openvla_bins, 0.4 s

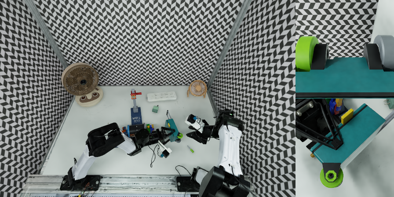R 222 175 722, -60 19 78, 47 -70 54, 42. L 141 209 802, 96 -20 17, 0 64 77, 81. Camera 871, -1 -64 -77

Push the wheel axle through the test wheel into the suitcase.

149 158 156 126 155 152 75 128 128 128 128 128 128 188
